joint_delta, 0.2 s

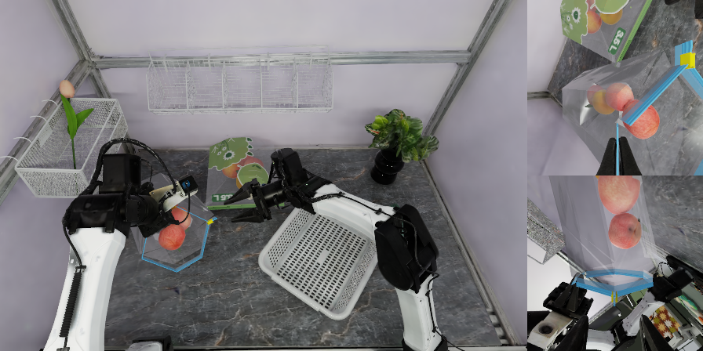R joints 38 121 96 -6 -67 98, 322 138 215, -28 94 -21, -53 -34 -78, 49. L joints 2 69 80 -67 7 62, 290 290 271, 56 -12 -82, -75 -49 -44, 1. Camera -113 62 872, 64 -1 -77, -1 -100 0

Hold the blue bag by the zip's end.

R527524507560519546490 L500500500500500500499
